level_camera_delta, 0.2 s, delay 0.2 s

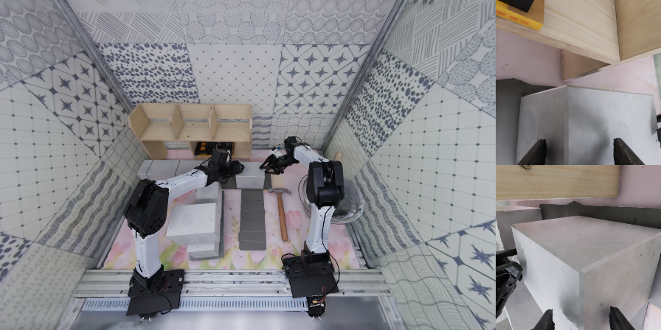R 87 682 522, -78 63 6, 63 78 -2, 40. L -49 681 524, 52 63 58, 79 -61 -4, 50. Camera 804, 0 78 63, 100 0 0

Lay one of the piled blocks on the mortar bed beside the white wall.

R511506485488502494513 L489485503502495504506
